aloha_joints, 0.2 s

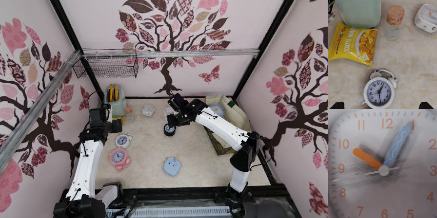R joints 44 108 109 -68 4 30, 327 -8 233, 34 23 -91, 25 -96 -15, 68. L joints 7 65 63 -45 2 2, 317 333 250, 69 4 -72, 6 -100 0, 70. Camera -116 60 891, 64 -1 -77, -2 -100 -1
[0.127, 1.129, 1.092, -0.780, 0.041, 0.031, 0.77, 0.765, 1.877, 1.905, -1.183, 0.078, 0.519, 0.75]

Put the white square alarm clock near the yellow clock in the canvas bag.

[0.127, 1.129, 1.092, -0.780, 0.041, 0.031, 0.78, 0.685, 1.821, 1.856, -1.237, 0.014, 0.421, 0.47]
